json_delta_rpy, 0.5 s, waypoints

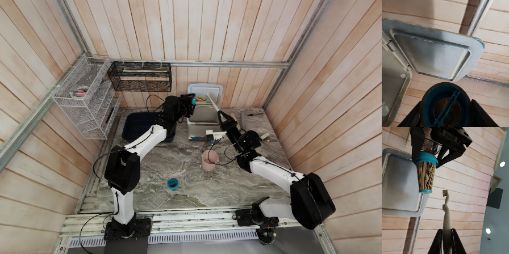R 388 -145 338, 87 40 27, -38 23 90, 9. L 518 -31 312, 76 -65 -10, 21 10 97, 56. Camera -92 52 865, 61 -8 -79, -9 -100 3

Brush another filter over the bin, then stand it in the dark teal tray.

{"right": {"position": {"x": -32.9, "y": -26.9, "z": -33.9}, "rotation": {"roll": 21.9, "pitch": 31.9, "yaw": 18.7}, "grip": 0.00}, "left": {"position": {"x": -7.2, "y": -15.4, "z": 6.5}, "rotation": {"roll": 58.6, "pitch": -22.8, "yaw": -18.9}, "grip": 0.17}}
